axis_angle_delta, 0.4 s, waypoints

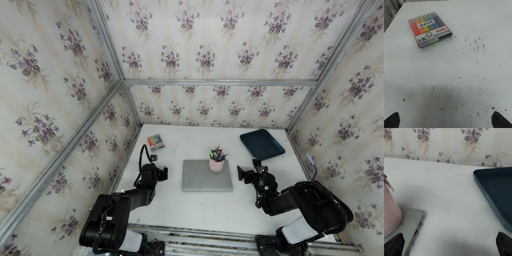R 349 -235 95, 96 16 -24, 16 -99 -1, 95. L 376 270 76, 86 0 -51, -4 -100 -7, 95. Camera -91 62 862, 70 0 -71, -3 -100 -3

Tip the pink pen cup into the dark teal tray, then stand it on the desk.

right position: -1.1 6.4 -0.5; rotation: -0.05 -0.09 0.99 11.2
